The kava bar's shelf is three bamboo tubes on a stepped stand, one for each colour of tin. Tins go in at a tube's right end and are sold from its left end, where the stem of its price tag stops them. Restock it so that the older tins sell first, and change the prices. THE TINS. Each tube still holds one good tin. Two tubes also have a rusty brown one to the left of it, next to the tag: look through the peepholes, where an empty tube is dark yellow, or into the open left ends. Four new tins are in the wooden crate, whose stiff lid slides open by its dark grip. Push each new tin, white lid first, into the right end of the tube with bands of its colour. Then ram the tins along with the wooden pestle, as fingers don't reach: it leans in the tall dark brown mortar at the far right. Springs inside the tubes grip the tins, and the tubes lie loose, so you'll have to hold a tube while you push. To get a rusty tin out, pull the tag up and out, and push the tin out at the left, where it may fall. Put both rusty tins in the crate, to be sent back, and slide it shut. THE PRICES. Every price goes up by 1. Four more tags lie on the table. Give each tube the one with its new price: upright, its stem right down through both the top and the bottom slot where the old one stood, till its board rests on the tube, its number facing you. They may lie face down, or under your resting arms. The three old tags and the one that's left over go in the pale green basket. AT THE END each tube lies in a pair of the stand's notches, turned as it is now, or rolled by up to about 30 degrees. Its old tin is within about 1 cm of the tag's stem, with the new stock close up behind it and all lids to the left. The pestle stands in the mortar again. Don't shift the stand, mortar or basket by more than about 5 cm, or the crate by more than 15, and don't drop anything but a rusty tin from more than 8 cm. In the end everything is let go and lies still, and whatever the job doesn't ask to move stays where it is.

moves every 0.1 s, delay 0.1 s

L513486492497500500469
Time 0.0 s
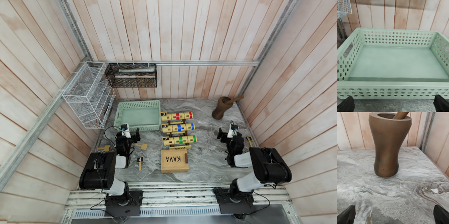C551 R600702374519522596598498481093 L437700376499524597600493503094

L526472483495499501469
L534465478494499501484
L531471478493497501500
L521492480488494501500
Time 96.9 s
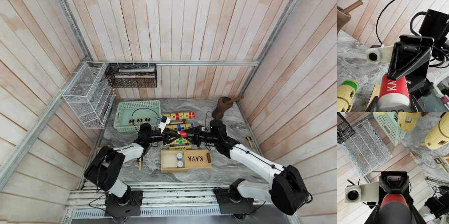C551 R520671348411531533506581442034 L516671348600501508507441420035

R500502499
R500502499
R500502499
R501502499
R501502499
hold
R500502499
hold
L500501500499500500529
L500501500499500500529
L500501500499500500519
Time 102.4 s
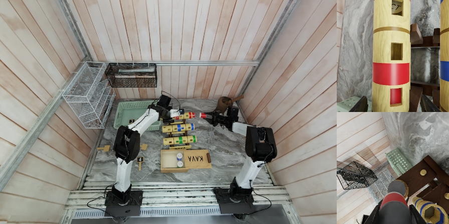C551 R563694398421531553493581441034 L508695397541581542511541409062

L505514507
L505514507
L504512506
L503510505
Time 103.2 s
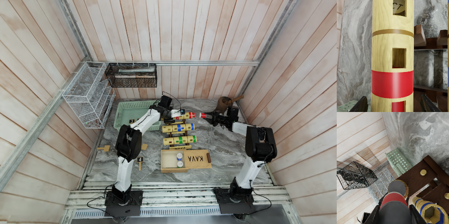C551 R563694398421531553493581441034 L509697399541581542511541410062

L501507502
L500505500
L500502500
hold
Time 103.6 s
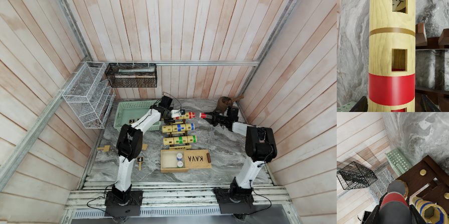C551 R563694398421531552493581441034 L510699399541581541511541409062

hold
hold
hold
hold
R495502502500497500490 L498500500499501499472
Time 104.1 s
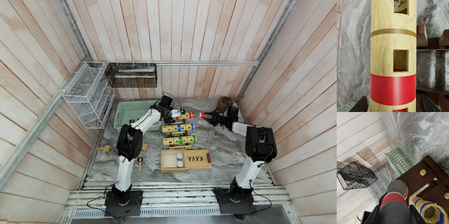C551 R563694398421531552493581441034 L510698399541581542511541409062

R489505505500495500490 L497499502499502499472
R485506507500493500490 L497499502499502499485
R482508505499492500490 L499500500499502499490
R479507502499490500490 L500500499499502498490
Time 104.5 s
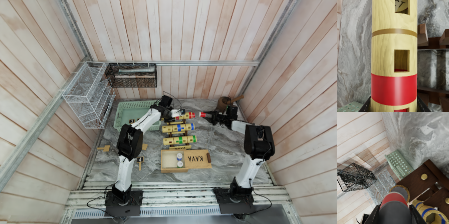C551 R563696401420532551495581441034 L510698400541581541510541409046

R479505501499489500490 L500500499499502498490
R482503498499489501490
R485502495499490501490
R485502493499490501490
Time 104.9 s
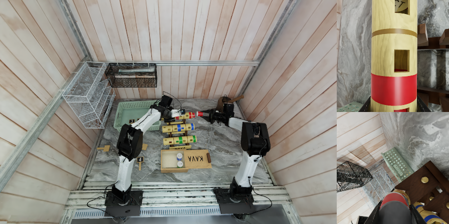C551 R559697404417533546500581441034 L510698400541581541510541409046

R485502493499489501490
R485502493499489501490
R485502492499489502490
R483502490498489502490
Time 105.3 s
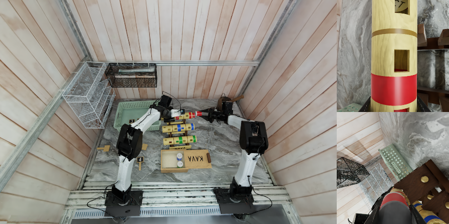C551 R557697405415533540504581442034 L510698399542581540509540409046

R480502490498490502490
R483502490498492502490
R484502490498493502490
R482501490498493503490
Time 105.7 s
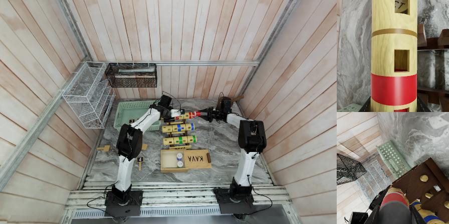C551 R555697405413534536508581442034 L510698399543581540509540409046

R485501490498495503490
R488501491498496503490
R492501490497498503490
R494501490497500503490
R494501490497500503490
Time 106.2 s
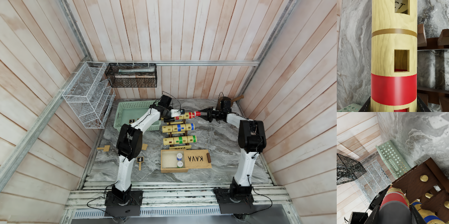C551 R555697405413534536507581442034 L510698399543581540509540409046

R494501490498500503490
R494497492
R494496492
R494495492
